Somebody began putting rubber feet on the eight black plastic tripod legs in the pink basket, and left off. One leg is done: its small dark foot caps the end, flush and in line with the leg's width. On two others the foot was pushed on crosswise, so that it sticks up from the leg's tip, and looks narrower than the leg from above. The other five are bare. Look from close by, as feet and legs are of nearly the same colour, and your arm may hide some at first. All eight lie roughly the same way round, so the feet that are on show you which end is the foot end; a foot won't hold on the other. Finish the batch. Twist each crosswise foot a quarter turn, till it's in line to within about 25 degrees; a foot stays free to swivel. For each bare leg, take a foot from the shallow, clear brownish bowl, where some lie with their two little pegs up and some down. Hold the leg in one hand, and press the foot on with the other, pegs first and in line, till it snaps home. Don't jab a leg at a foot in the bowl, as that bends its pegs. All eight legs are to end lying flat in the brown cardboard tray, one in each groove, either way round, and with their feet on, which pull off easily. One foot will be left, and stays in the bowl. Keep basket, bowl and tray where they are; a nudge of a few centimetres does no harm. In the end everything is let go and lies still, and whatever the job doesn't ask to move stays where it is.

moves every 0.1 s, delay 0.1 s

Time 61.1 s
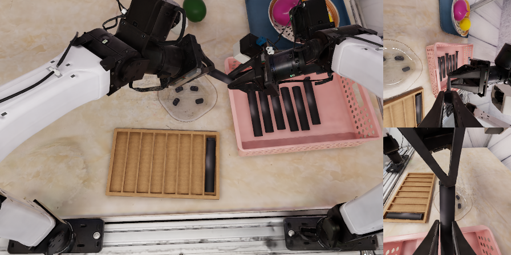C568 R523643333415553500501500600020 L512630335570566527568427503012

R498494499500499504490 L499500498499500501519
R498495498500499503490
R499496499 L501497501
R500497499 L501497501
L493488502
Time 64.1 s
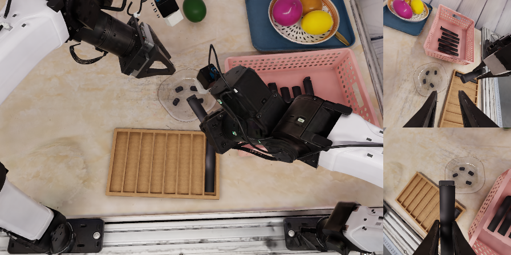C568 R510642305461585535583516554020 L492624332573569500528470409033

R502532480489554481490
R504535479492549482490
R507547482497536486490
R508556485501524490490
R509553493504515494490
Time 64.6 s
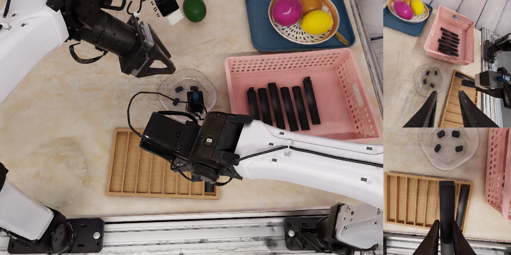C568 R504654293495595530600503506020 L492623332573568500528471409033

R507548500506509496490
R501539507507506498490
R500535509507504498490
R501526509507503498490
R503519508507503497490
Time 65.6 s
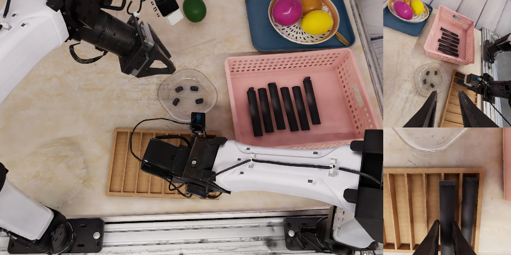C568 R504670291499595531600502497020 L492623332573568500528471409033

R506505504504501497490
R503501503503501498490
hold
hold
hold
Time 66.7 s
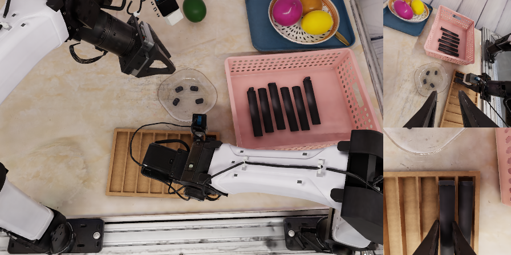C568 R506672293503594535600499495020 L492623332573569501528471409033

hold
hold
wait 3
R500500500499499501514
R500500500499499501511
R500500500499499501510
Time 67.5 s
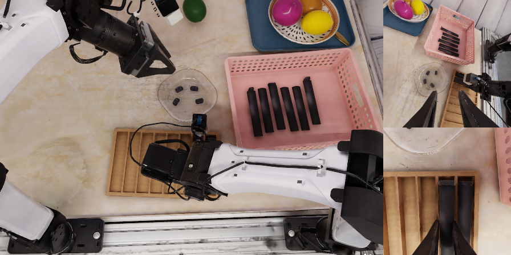C568 R506672293503594535600499495020 L492623332573569501528471409033

hold
hold
hold
R500486500
R501473500
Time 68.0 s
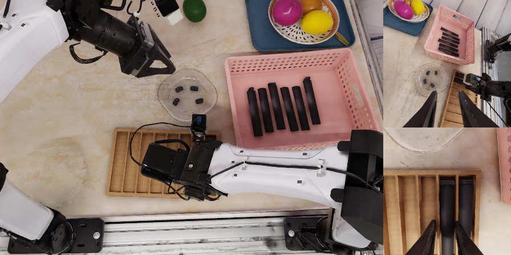C568 R506672292503594534600499496031 L492623332573569501528471409033

R511454506501499500500
R520438512501497501500
R536437519501496500500
R548444522501495498500
R558463524500494496500
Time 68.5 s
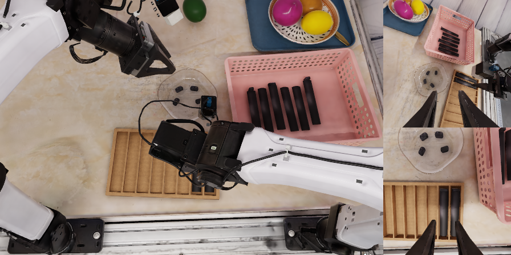C568 R511655297498593536600503498031 L492623332573569501528471409033

R563479525499494495500
R567493525498493495500
R565499525498493496500
R561500526499491497500
R557498528500490499500
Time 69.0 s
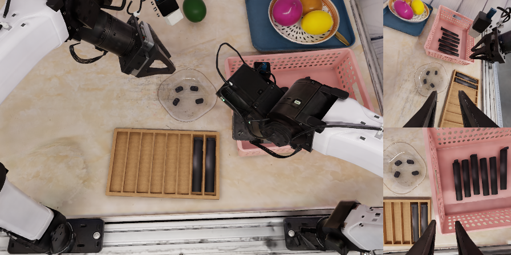C568 R534647309502593535600499497031 L492623332573569501528471409033

R554497530501490500500
R552497531502489501500
R551497532502489501500
R551497533503488501500
R551497534503488501500
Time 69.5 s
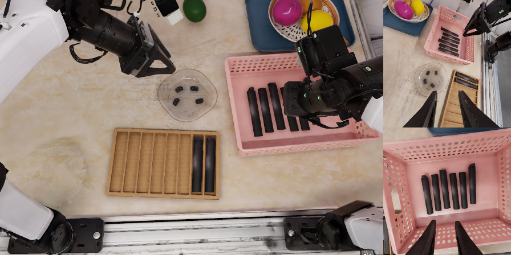C568 R563647322503594533600498498031 L492623332573569501528471409033

R550497538503488501500
R542510537504489502500
R534524534505489502500
R517542523505490502500
R505554515505492502500
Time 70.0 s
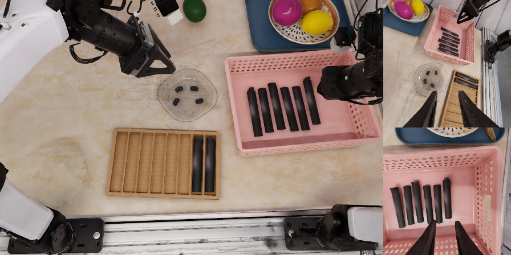C568 R583653333501595532600498504031 L492623332573569501528471409033

R497549511505494501500
R497538514507497501500
R498521519509498501500
R499514517508499501500
R499506514506499501500
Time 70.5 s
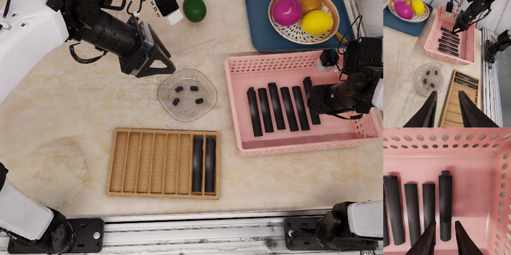C568 R584671333499595531600498509031 L492623332573569501528471409033

R498503510505499502500
R498501507503499502500
R497502504
R497502503
R497502503
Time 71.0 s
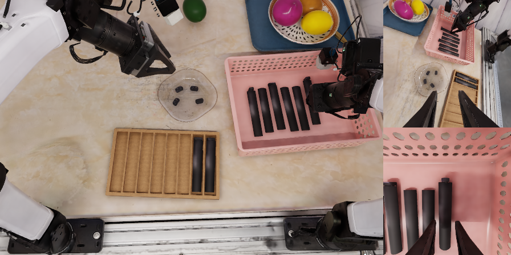C568 R584672336499594535600498509031 L492623332573569501528471409033

R498502502
R498502501
hold
hold
hold
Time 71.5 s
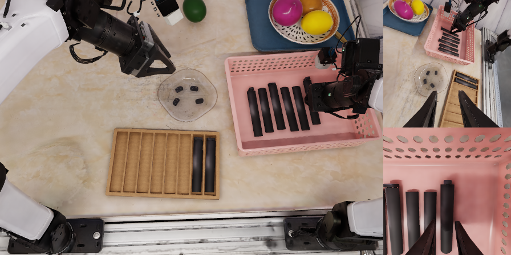C568 R583672336497593536600499510031 L492623332573569501528471409033

hold
R501503500
R501506500500501500500
R501506500
R501506500
R501506501
R501505502
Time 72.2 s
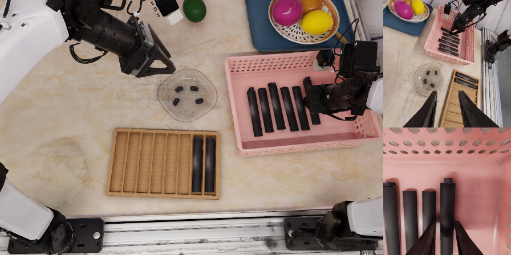C568 R583674336497594535600500510031 L492623332573569501528471409033

R501506501
R501505502
R502504502
R501502501
R501502499
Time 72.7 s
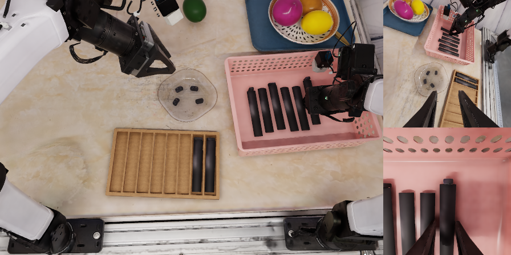C568 R583676337497593536599500510031 L492623332573569501528471409033

R501502498
R501502498
R501502498
R501502498
R501502498
R501502498
R501502498
R501502498
R501502498499501500493
R501502498499501499493
R501502498499501499472
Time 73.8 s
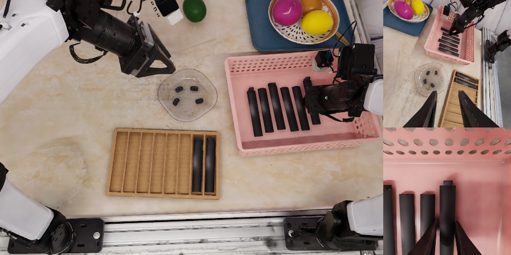C568 R583676337497593537600500510026 L492623332573569501528471409033

R501502497499501499476
R500502497499500500481
R500502497499500500481
R500502497499500500481
R500490497501500500490 L501500499501501500500
R500477497503500500490 L502499498502502500500
R495455497508500500490 L503499497503503500500
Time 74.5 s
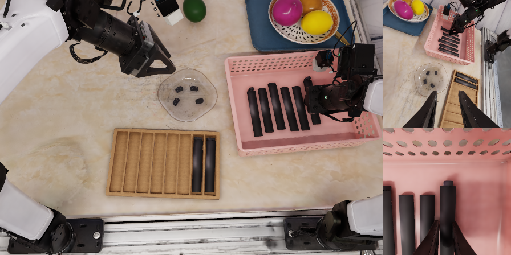C568 R583676337497593537600500509020 L492623332573569501528471409033

R491434499514500500490 L504498496505504500500
R478432502518488504490 L506497494507506500500
R466443500517476508490 L508497492509508500500
R449461497515463512490 L510496490510509500500
R438470495514455513490 L510497489511510500500
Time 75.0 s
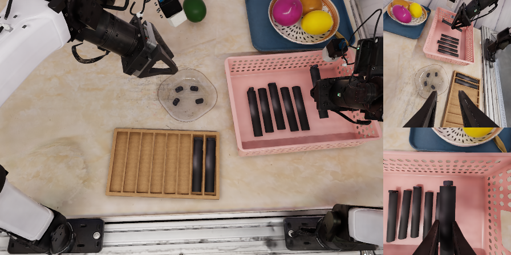C568 R579659335489587549598502517020 L493622331573568501524475406033

R430471494516451514490 L510498489512510500500
R425469493518449515490 L510499488512511500500
R424468492520449516490 L510502489512511501500
R425468491520449517490 L510503489512511501500
R425468491520449517490 L511506490511510501500
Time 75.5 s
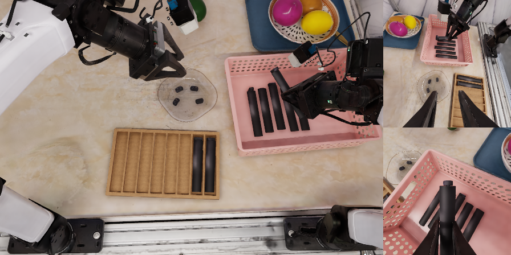C568 R560654332454578543578512561020 L498620329574567502514487402033

R426465493521449518490 L511507490510509501500
R428460495522450519490 L514509492508507501500
R431460493522451519490 L516512493505504501500
R445465491518460517490 L515513495503502501500
R457469490515468515490 L514515497
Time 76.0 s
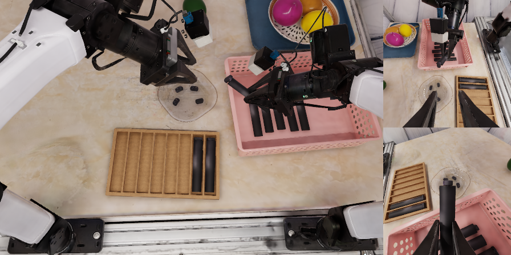C568 R533650328422561512524511597020 L504621326574567501503498400033

R474474491511480512490 L512515500
R483477494508487509490 L511516500
R489479495506492507490 L509518500
R490480497506494506490 L508520500498499503500
R490481498505495506490 L505519500497500503500
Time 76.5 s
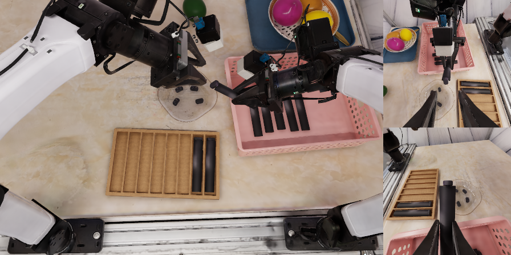C568 R526647326416554501505505600020 L508621326575566503503502400033

R491481499505495506490 L503518499497500503500
R492482499504496505490 L501517499497500503500
R496486500504497503490 L501515499497500503500
R498492499 L501515499497500503500
R500495499 L501515499497500503500
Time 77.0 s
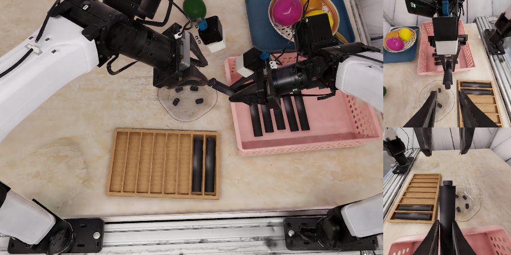C568 R524644326414550499500502600020 L509622326574567503502502400033

R500497500 L501514498498500502500
R500498500 L500510498
L500505499
hold
hold
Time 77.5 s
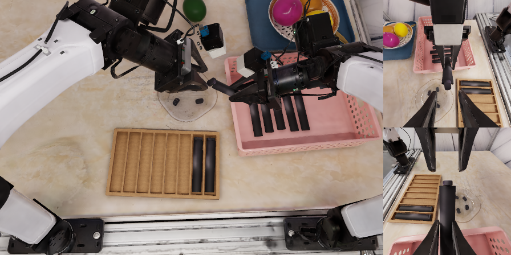C568 R524643326413550499500501600020 L509626325573568501502499400033

hold
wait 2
L502503500
L505505500500499501500
L506507500
L506508501
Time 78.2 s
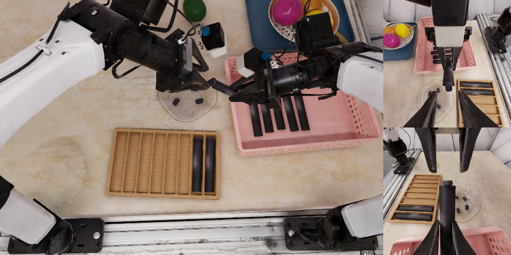C568 R524642326413550499500501600020 L510627325573568502503500400033

L506508501
L505506502
L505505501
L504505501
L503504500
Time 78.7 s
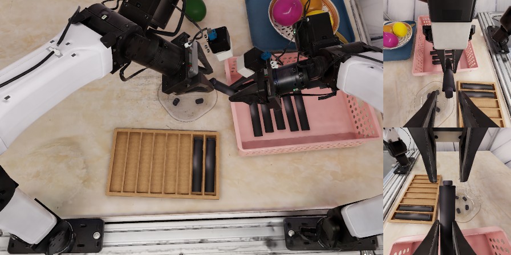C568 R524642326413550499500501600020 L512629326573569502503500400033

L501503500
L501502500
hold
hold
hold
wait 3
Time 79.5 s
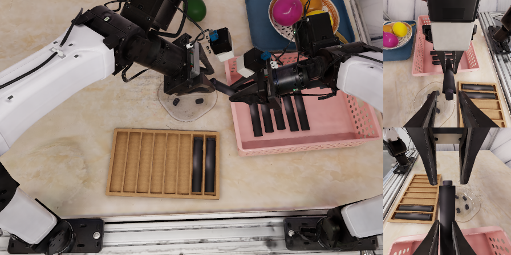C568 R524643326414550499500501600020 L513630326573569502503500400033

hold
hold
L500500500501500500475
L500500500501500500475
L500500500501500500486
L499498501
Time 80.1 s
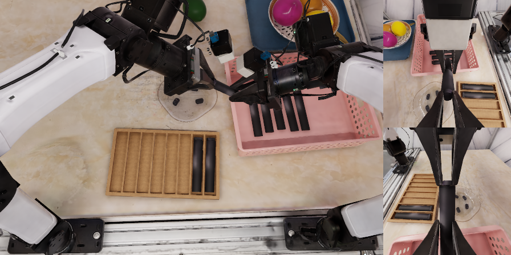C568 R524643326414551500500501600020 L513630325572569502503499400012

L499498501
L499498501
L499498501501500499504
L499498501
L499498501
L499497501
L499497501
L500497500
L500497500
R499498499 L500497500
L500497500
L500497499
L501497499
L500498500
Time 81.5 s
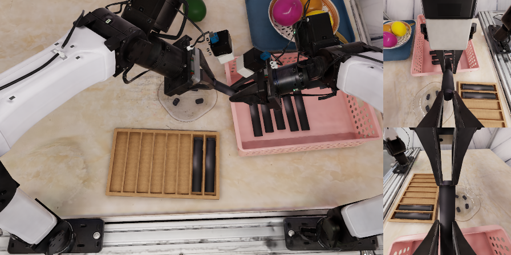C568 R524643326414551500500501600020 L513630325572569502503500400012

hold
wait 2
L502500500483485500500
L503501500467470500500
L502501500453457501500
L501500501445450501500
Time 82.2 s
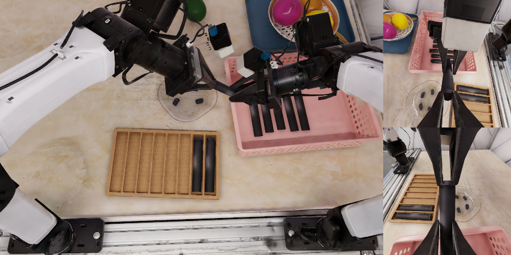C568 R524643326414550499500501600020 L513630325572569502518484403012

L501500502442447501500
L501500502440445501500
L501500502439444501500
L502500502439444501500
L502500502454457501500
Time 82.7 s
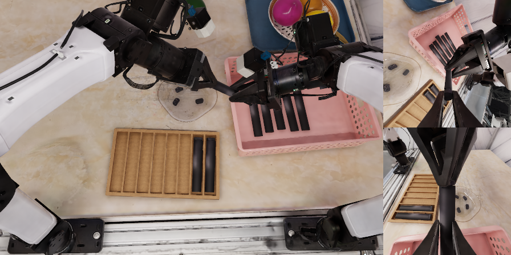C568 R524643325414550499500501600020 L513630326572569501564434460011

L502500502469471500500
L502500502482483500522
L502500502490491500522
L502500502495495500515
R501502502 L501501501497497501500
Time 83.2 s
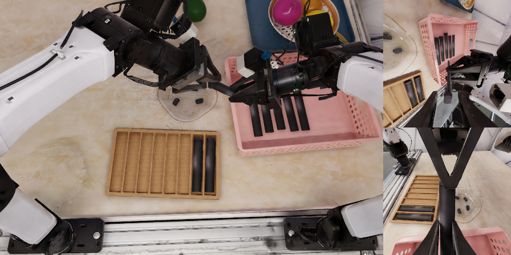C568 R523642325413549499499501600020 L513630326573568501568427503032

R502503502 L501501501498498501500
R502503502
R502503502 L492494501
R502503502 L484487501
R501503502 L476484503503503501500
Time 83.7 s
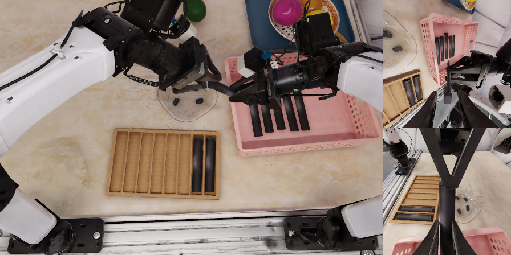C568 R523642325413549499499501600020 L513629326573568501568427507032

R501503502 L471482504507507502500
R500503499497508497490 L472491506516517503500
R499503496494514494490 L475502507524526505500
R495502489490526491490 L477513507529533507500
R493499489487536488490 L478520510531536508500
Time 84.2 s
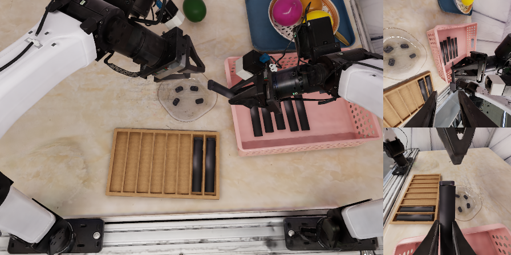C568 R523643323415552503506503600020 L504626330570571503571431488032

R492500491484544486490 L478525513532536509500
R494502497482550485490 L477529515533536510500
R496507500481554485490 L477528515534536510500
R499512498480557484490 L477528516533536510500
R496517492481559483490 L480527512527530509500
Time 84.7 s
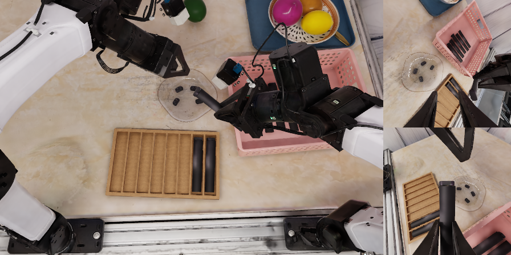C568 R516641313433569526547513587020 L496632335564577505562452437032

R492516488482560482490 L483526509521525508500
R486516488484560482490 L488521504513517506500
R487520488485561482490 L493516502508511504500
R490524486486562481490 L495514501503507503500
R492525483487561480490 L495514500501504503500
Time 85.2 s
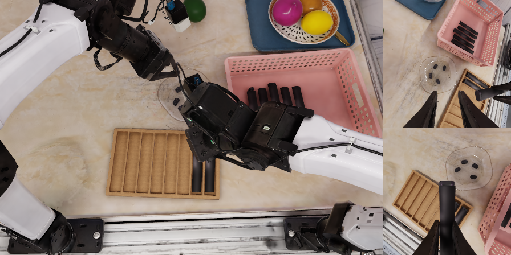C568 R504647302470589534589513544020 L492635337561579508547473416032

R495536481492547484490 L495513499500503503500
R498547479497534488490 L495512499499502503500
R507548483501521491490 L496511499
R506544491503514494490 L497508499
R506539500504509497490 L498505498
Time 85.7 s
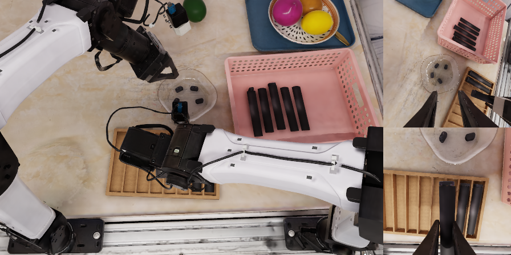C568 R496660293497595530600501505020 L492638338559580508545475414032

R503535506505506499490 L498501498
R502524507505504499490
R502514507505503498490
R502507507505503498490
R504506506505503497490
